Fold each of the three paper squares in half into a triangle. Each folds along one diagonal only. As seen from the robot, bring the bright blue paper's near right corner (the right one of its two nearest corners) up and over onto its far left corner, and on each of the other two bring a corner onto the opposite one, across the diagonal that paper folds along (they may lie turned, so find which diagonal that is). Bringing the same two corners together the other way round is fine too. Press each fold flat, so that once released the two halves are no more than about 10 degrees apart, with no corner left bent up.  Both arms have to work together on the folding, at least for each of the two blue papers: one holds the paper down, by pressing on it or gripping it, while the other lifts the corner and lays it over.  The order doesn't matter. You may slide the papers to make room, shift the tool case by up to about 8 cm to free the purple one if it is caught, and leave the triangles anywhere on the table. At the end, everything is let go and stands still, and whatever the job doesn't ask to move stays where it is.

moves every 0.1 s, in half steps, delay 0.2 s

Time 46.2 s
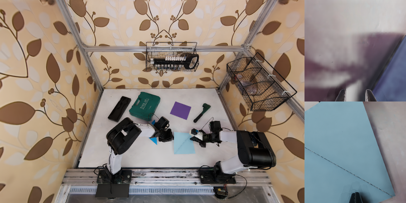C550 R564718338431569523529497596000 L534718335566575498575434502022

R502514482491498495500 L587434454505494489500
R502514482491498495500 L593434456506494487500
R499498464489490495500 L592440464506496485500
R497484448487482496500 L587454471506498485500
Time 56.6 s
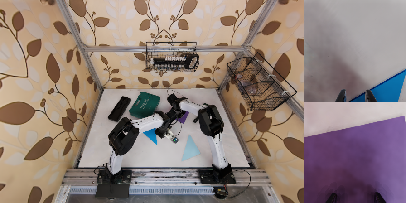C550 R550719393522592531573506431045 L515708344510599509431513428022

R500496436474500503500
R505480445476498503500
R513464458480498501500
R517452472484496500500
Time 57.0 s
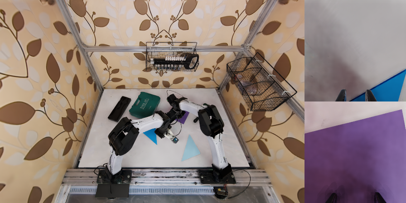C550 R550719391521594528572504431045 L515708344510599509431513428022

R519440491492496499500
R513448494496496499500
R515460490
R516472484
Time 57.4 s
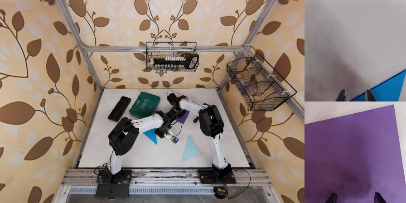C550 R550715390521595523573501432045 L515708344510599509431513428022

R514474486
R513474488
R513474488
R511474491
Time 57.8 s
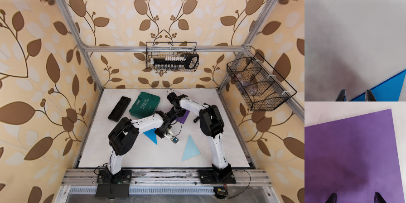C550 R550715389521595522573499432045 L515708344510599509431513428022

R507480493
R503494494
R501506494
R501512494
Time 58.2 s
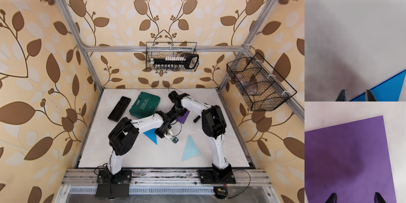C550 R551710389521595523574501432045 L515708344510599509431513428022

R501512496
R501512496
R500510498
R500508500
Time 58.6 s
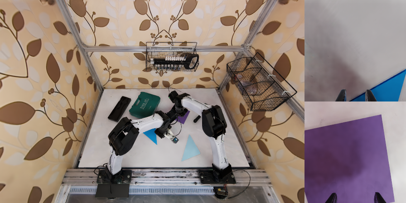C550 R552710388521595522574500432045 L515708344510599509431513428022

R498506502
R498504502
R498504502
R498504502
R498504502
R498504502
R498504502
R498504502
R500504502
R500504502
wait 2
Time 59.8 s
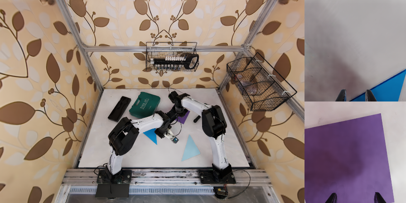C550 R552711388521595522574500432045 L515708344510599509431513428022

hold
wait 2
R509498523500490500500
R520500544500482498500
R536500576500474498500
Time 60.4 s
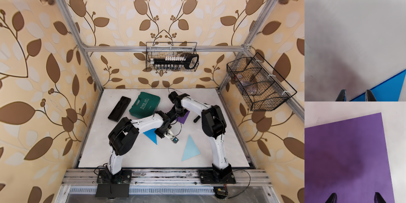C550 R552711389521595522575499434045 L515708344510599509431513428022

R549502595499470496500
R551502598501470496500
R548502593499470496500
R535502568500476498500
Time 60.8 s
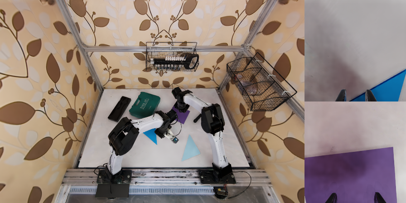C550 R559712404519595526580500440045 L515708344510599509431513428022

R521500554500480498500
R507514523494488501500
R499526510493492505500
R496538499491494505500
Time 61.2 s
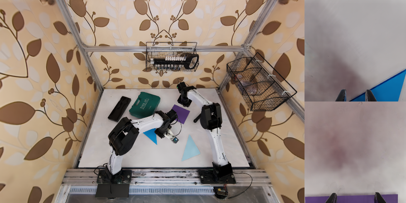C550 R565712415518594529585500447045 L515708344510599509431513428022

R498542496491496505500
R500538498493498505500
R498532502
R498522502
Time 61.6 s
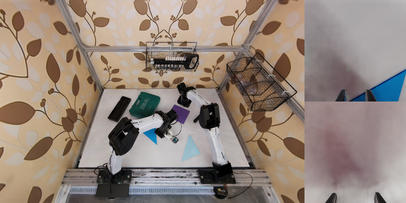C550 R565719414516596524585499448045 L515708344510599509431513428022

R498516502500498502500
R498518500
R499516496
R499516494
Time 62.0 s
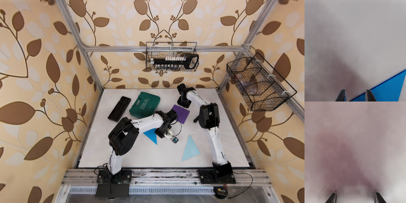C550 R565720415515596525585500448045 L515708344510599509431513428022

R499516494
R501516494
R501516494
R501516494
R501516494
R496518484492500503500
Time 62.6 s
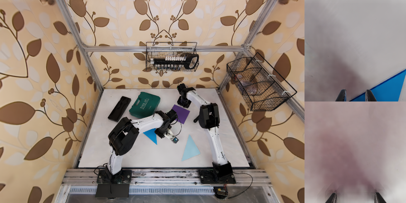C550 R564720415515596526586501449045 L515708344510599509431513428022

R491520475488500504500
R483522462483502508500
R477522448477504511500
R472522437474508514500
R468522423468512516500
R464524410464514521500
R459524398460514521500
R456524391458514522500
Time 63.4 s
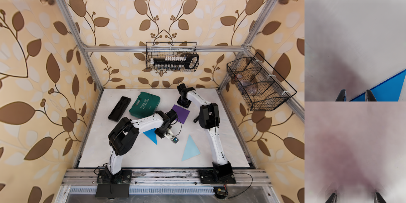C550 R564720414512596524584503445045 L515708344510599509431513428022

R456524391458514520500
R451524389458514518500
R449524388458514516500
R449524388460514515500
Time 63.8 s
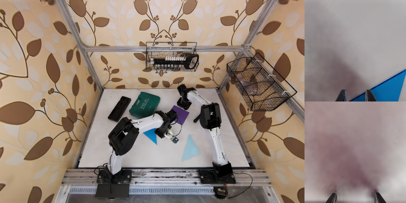C550 R561720407506598517580506440045 L515708344510599509431513428022

R500500500500500500500
R500500500
R503500510
R497500504
